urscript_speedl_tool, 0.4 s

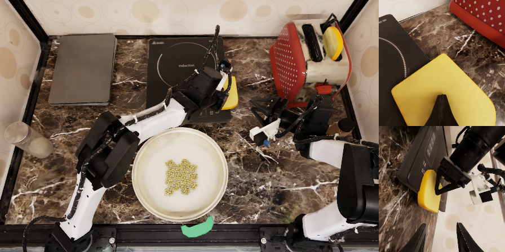R 198 730 387, -78 25 57, -15 -97 21, 41. L 100 775 469, 49 64 59, 79 -3 -62, 0. Camera 847, -1 92 40, 100 1 0

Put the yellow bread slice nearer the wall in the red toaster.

speedl(in_tool([-0.001, 0.001, 0.001, 0.00, 0.01, -0.01]), a=5) # right
rq_move(140) # right
speedl(in_tool([0.000, 0.000, 0.001, 0.00, 0.00, 0.00]), a=5) # left
rq_move(255) # left
